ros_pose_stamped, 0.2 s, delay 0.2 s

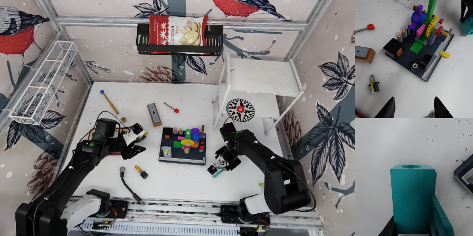R 201 -219 47, -12 13 -99, 76 65 -1, 36. L 239 152 165, 35 -67 -66, -86 -51 7, 47. Camera -108 -19 932, 54 2 -84, 4 -100 0
right_pose: {position: {x: 0.2006, y: -0.2193, z: 0.0467}, orientation: {x: -0.419, y: -0.904, z: -0.032, w: 0.080}}
right_gripper: {position: 0.0358}
left_pose: {position: {x: 0.2392, y: 0.1523, z: 0.1648}, orientation: {x: 0.799, y: -0.437, z: 0.343, w: 0.230}}
left_gripper: {position: 0.0471}

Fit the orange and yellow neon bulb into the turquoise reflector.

right_pose: {position: {x: 0.2004, y: -0.2194, z: 0.0465}, orientation: {x: -0.419, y: -0.904, z: -0.032, w: 0.080}}
right_gripper: {position: 0.0000}
left_pose: {position: {x: 0.2163, y: 0.1514, z: 0.1506}, orientation: {x: 0.766, y: -0.572, z: 0.259, w: 0.134}}
left_gripper: {position: 0.0474}
